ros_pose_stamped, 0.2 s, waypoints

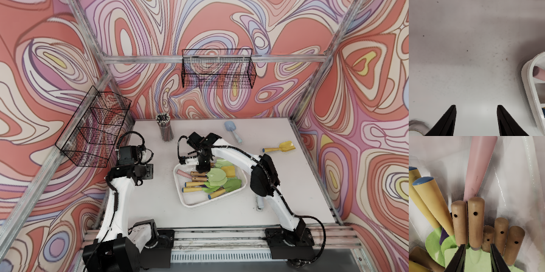R 301 87 91, -1 20 -98, 100 2 -1, 30. L 257 340 163, 48 2 -88, 4 -100 0, 50. Camera -122 64 892, 63 0 -78, -1 -100 -1
right_pose: {position: {x: 0.3012, y: 0.0871, z: 0.0914}, orientation: {x: -0.696, y: -0.711, z: -0.068, w: 0.074}}
right_gripper: {position: 0.0305}
left_pose: {position: {x: 0.2572, y: 0.3400, z: 0.1627}, orientation: {x: -0.968, y: -0.018, z: -0.249, w: 0.003}}
left_gripper: {position: 0.0498}

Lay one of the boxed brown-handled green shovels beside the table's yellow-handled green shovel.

right_pose: {position: {x: 0.3021, y: 0.0910, z: 0.0583}, orientation: {x: -0.706, y: -0.702, z: -0.062, w: 0.068}}
right_gripper: {position: 0.0307}
left_pose: {position: {x: 0.2575, y: 0.3400, z: 0.1630}, orientation: {x: -0.968, y: -0.018, z: -0.250, w: 0.003}}
